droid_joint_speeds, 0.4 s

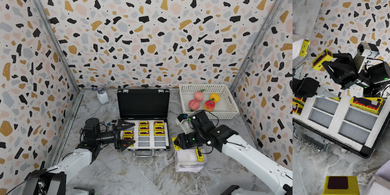R joints 32 71 56 -44 -17 16, 235 -101 166, 27 50 -82, 42 -83 -37, 24. L joints -8 71 27 25 66 -93, 261 114 195, 26 -96 -13, 37 -2 93, 94. Camera -126 47 873, 67 0 -74, 1 -100 0

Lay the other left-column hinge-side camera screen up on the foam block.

[0.08, 0.47, 0.37, -0.60, 0.37, 0.41, 0.81, 0.13, 0.16, 0.14, -0.23, 0.28, 0.26, 0.00]
